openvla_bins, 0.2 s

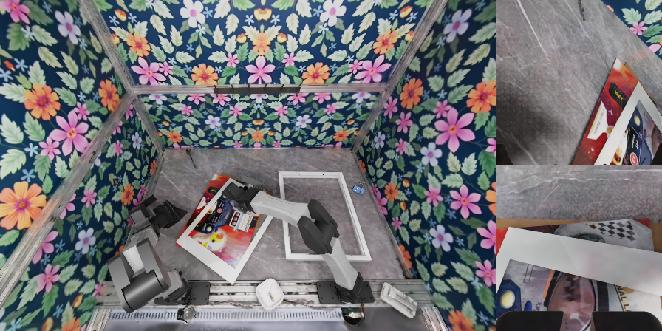R -25 184 948, 4 -2 100, 93 36 -3, 0. L -298 223 912, 28 -30 91, 76 -51 -40, 44. Camera 903, -1 -63 -78

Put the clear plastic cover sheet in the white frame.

127 132 133 128 127 129 0 129 132 132 128 128 129 157
